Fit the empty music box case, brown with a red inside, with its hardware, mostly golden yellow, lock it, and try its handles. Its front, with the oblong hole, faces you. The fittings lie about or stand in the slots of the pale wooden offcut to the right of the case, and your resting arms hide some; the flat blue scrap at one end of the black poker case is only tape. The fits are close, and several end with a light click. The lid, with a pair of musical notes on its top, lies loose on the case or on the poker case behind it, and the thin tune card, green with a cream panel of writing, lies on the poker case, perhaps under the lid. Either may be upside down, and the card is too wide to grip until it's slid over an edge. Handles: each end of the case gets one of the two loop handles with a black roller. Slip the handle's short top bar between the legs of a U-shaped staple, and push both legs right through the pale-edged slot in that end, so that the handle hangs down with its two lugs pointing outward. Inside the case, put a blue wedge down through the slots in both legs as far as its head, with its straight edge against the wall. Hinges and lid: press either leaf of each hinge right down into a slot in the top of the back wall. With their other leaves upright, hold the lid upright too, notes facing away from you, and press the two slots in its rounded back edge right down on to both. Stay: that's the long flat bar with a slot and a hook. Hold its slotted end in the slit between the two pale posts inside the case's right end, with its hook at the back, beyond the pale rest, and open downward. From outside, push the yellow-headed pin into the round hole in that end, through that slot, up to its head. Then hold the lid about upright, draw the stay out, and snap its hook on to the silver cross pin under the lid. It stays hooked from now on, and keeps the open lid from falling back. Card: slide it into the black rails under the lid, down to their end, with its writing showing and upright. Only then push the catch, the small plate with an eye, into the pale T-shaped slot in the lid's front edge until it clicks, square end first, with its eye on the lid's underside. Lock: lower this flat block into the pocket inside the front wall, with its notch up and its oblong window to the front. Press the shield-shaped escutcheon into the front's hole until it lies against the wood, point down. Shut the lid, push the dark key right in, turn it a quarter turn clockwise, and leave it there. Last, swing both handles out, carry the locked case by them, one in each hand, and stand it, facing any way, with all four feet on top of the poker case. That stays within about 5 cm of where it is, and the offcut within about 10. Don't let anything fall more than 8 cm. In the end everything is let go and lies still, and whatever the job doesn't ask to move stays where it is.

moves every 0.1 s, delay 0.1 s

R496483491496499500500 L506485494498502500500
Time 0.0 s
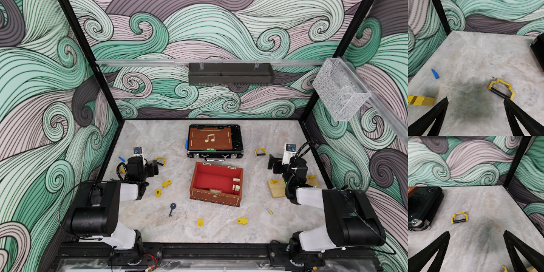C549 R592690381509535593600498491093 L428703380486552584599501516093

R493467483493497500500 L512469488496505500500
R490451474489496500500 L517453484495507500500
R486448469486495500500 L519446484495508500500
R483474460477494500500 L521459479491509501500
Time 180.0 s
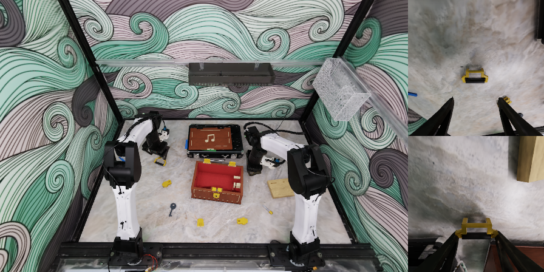C549 R560713375498600503489503401062 L444702388500600499593500462074

R502513494496500498490
R501508496
R501503498
R501502499
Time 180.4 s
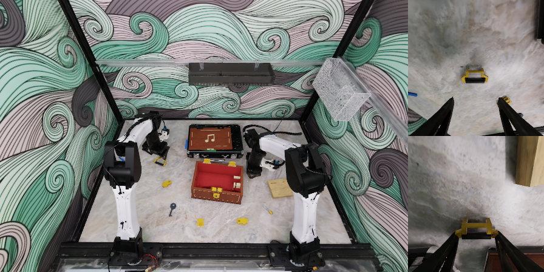C549 R560717373499600500489499401062 L444702388500600499593500462074

R501501499
R501501499
R501501499
R501501499
R501501499
R501501499
R501501499
R501501499
R501501499
R501501499500500500516
R501501499500500500516
R501501499500500500515
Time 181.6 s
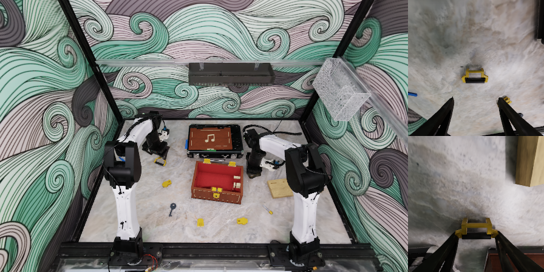C549 R560717373499600499489499401070 L444702388500600499593500462074

R499498502
R499498503
R500498503
R500490503
R499482503
R500474502
R500467503
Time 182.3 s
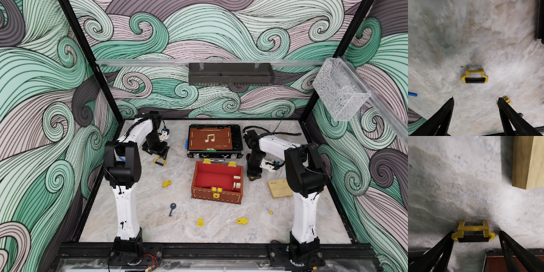C549 R561717372500600498489498401077 L444702388500600499593500462074

R500458503502493502500
R500450502503485504500
R500446499504478505496
R499445496504474507500
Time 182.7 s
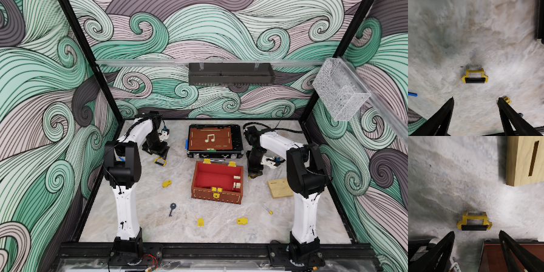C549 R560710373500600497496497400077 L444702388500600499593500462074

R498448493504473507495
R498452491504472507500
R497455489504471507500
R497457489505471508500
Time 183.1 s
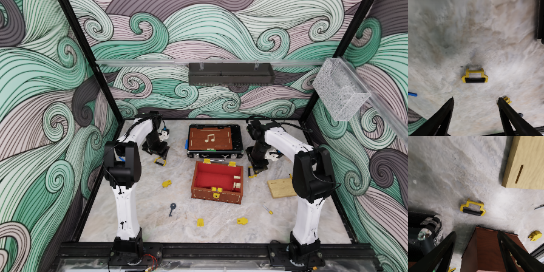C549 R560700371496600498521499402072 L444702388500600499593500462074

R495459488506471508495
R494460487506471509495
R494463485507470508495
R494466483507470508500
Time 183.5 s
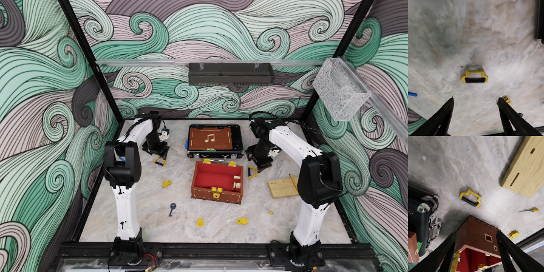C549 R559692367491600499546503411067 L444702388500600499593500462074

R494470481507470508500
R494474479507471508500
R493478478507471508494
R492479478507471508494
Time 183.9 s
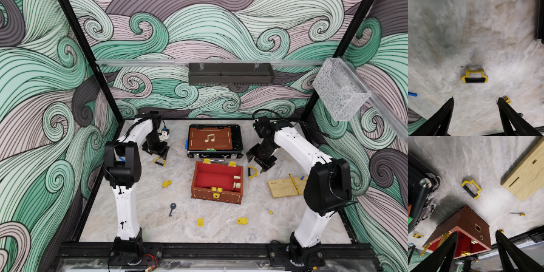C549 R558687362486599500567510427064 L444702388500600499593500462074

R491480478508470508495
R490481477509470508500
R489484476510470509500
R489485477510470509500
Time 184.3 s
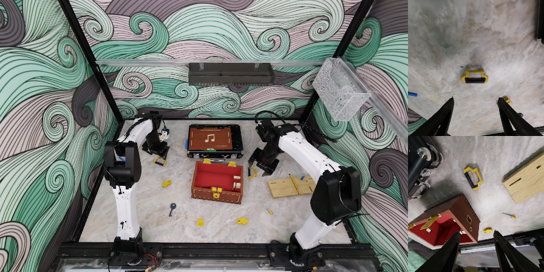C549 R557685355482598499584515447059 L444702388500600499593500462074

R488486480511470509495
R487487482512470510495
R487490482513471510495
R487490482514471510500
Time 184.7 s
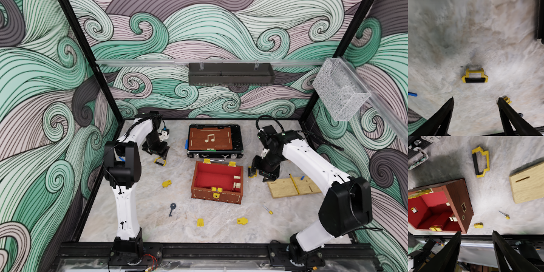C549 R556684347478598498594521472054 L444702388500600499593500462074

R486491482514471510500
R485492483514470510500
R485494484515471511495
R485495484515471511495
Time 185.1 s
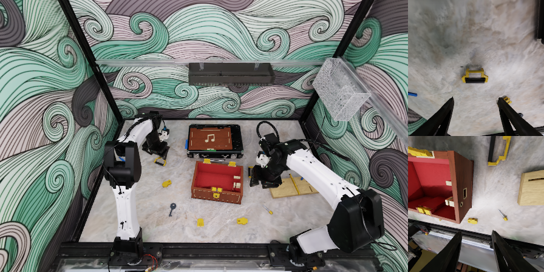C549 R555686339474597498597526498051 L444702388500600499593500462074

R485496484515471511495
R485496485516471511500
R485497486516471511500
R485498486516471512500
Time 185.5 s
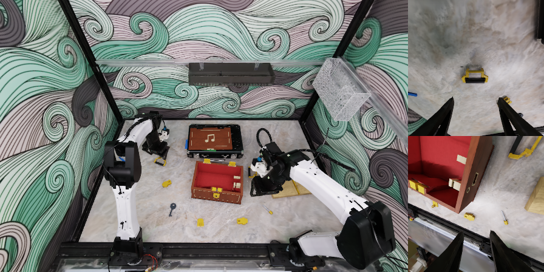C549 R553689331470595498592530525046 L444702388500600499593500462074

R484498487516471512500
R484499488516472512500
R484500488517472512500
R484500489517472512500
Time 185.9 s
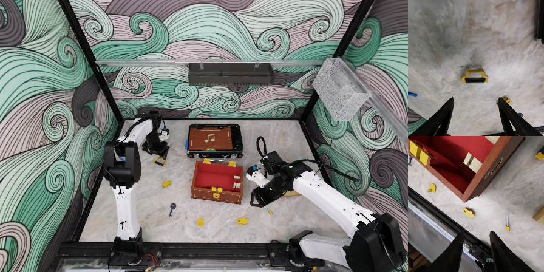C549 R552693324465594498581531550046 L444702388500600499593500462074

R484500490517472512500
R484500492517472513500
R484501493518472513500
R484501493518471513500
